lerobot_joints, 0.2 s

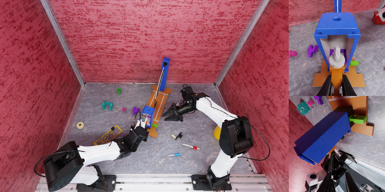R joints 17 102 79 -55 -55 54, 307 -69 174, -12 81 -57, -56 -53 -64, 21. L joints -55 76 31 15 -31 -16, 275 58 133, 84 -32 -44, -36 -93 -2, 15. Camera -127 61 893, 64 -1 -77, 0 -100 1
{"right_j1.pos": 16.7, "right_j2.pos": 101.8, "right_j3.pos": 79.1, "right_j4.pos": -54.8, "right_j5.pos": -55.4, "right_j6.pos": 53.9, "right_grip.pos": 23, "left_j1.pos": -55.2, "left_j2.pos": 76.3, "left_j3.pos": 30.8, "left_j4.pos": 14.7, "left_j5.pos": -30.6, "left_j6.pos": -15.9, "left_grip.pos": 17}

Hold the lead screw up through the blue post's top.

{"right_j1.pos": 18.5, "right_j2.pos": 97.1, "right_j3.pos": 76.5, "right_j4.pos": -46.8, "right_j5.pos": -50.9, "right_j6.pos": 45.5, "right_grip.pos": 22, "left_j1.pos": -55.4, "left_j2.pos": 76.6, "left_j3.pos": 31.0, "left_j4.pos": 14.7, "left_j5.pos": -30.8, "left_j6.pos": -16.0, "left_grip.pos": 0}
